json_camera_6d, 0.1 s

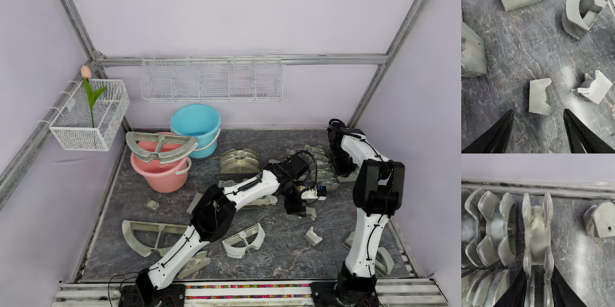R 470 77 966, 45 55 71, 7 77 -64, 32. L 273 200 883, 59 59 55, -16 75 -64, 69. Camera 864, 0 -64 -77
{"right": {"position": [0.470, 0.077, 0.966], "rotation": [0.893, -0.332, -0.305, 0.068, 0.768, -0.637], "gripper": 0.032}, "left": {"position": [0.273, 0.200, 0.883], "rotation": [0.795, -0.288, -0.533, -0.159, 0.750, -0.642], "gripper": 0.069}}

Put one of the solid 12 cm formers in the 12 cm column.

{"right": {"position": [0.479, 0.070, 0.958], "rotation": [0.870, -0.353, -0.344, 0.060, 0.769, -0.637], "gripper": 0.000}, "left": {"position": [0.272, 0.197, 0.879], "rotation": [0.793, -0.289, -0.536, -0.160, 0.750, -0.641], "gripper": 0.068}}
